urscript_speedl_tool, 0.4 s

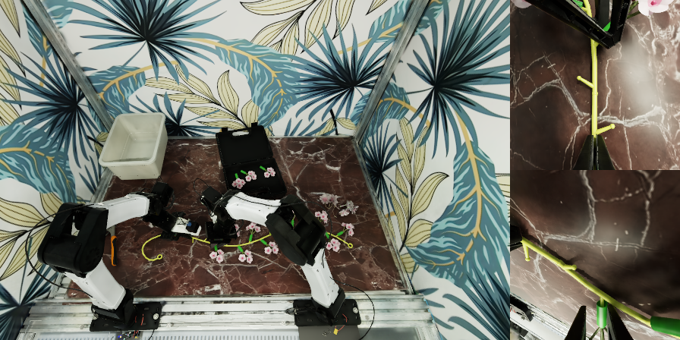R -133 855 308, -33 91 -26, 91 38 18, 20. L -231 866 344, 54 83 -12, -27 4 -96, 4. Camera 880, 1 80 60, 100 -1 0

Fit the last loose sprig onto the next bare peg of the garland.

speedl(in_tool([0.008, 0.002, -0.090, -0.07, 0.01, -0.04]), a=5) # right
rq_move(200) # right
speedl(in_tool([0.020, -0.005, -0.008, 0.02, 0.05, 0.02]), a=5) # left
rq_move(255) # left
